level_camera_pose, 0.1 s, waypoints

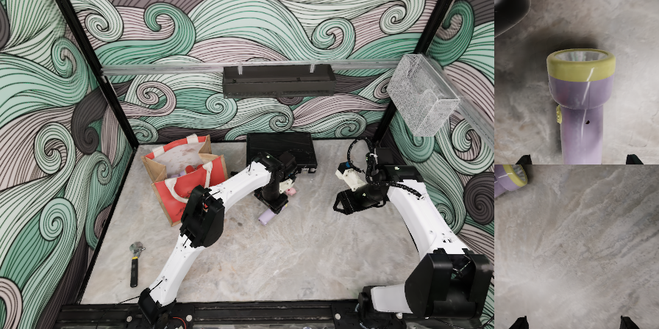R 287 711 441, -29 92 27, 91 18 37, 58. L 66 814 507, 6 100 7, 68 1 -73, 60. Camera 879, -2 75 66, 100 3 0
R572678360471592527591518537058 L516704377506600507568501427060

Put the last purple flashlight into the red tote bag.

R572678360471592528591518538059 L519707379509599509567501426061
